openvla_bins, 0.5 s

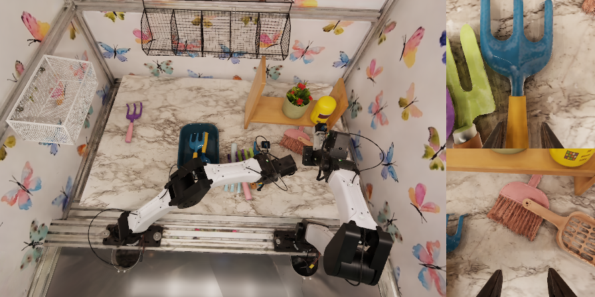R 327 14 895, -1 -18 98, 100 3 2, 46. L 163 88 965, 10 -1 100, 99 5 -9, 38. Camera 914, 2 -48 -88

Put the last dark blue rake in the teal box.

128 128 128 128 128 128 127 129 129 129 128 128 128 87
